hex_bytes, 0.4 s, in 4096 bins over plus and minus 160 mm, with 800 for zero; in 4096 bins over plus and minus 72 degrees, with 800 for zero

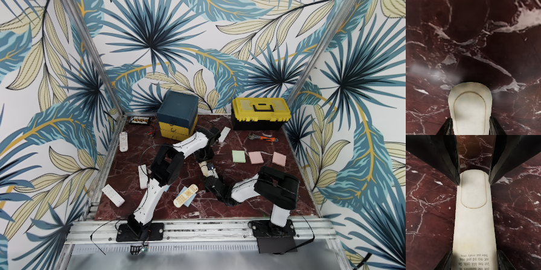R 78 886 378, -28 60 75, 93 -1 36, 44. L 47 864 462, 0 100 1, 93 0 36, 36. Camera 901, 4 80 60, 100 -5 0

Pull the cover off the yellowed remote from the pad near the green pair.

800800800800800800FFF7FF7F97FD800800800A0F
